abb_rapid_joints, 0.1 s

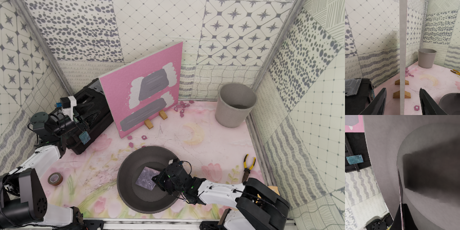R joints 55 80 27 16 -8 87, 188 1 70, 34 72 -60, -33 -51 -80, 2. L joints 15 84 48 44 65 -6, 399 259 304, 65 -76 7, -76 -65 0, 52. Camera -104 -54 903, 62 -2 -78, 0 -100 3
T_ROB_R: MoveAbsJ [54.7,80.1,26.6,16.4,-7.9,87.2], vmax, fine, tool0;
T_ROB_R: g_MoveTo 2.4;
T_ROB_L: MoveAbsJ [15.3,84.5,48.1,44.4,64.8,-6.4], vmax, fine, tool0;
T_ROB_L: g_MoveTo 51.7;

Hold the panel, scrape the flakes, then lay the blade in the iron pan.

T_ROB_R: MoveAbsJ [55.1,82.2,26.0,20.1,-7.0,87.5], vmax, fine, tool0;
T_ROB_R: g_MoveTo 0.0;
T_ROB_L: g_MoveTo 52.6;
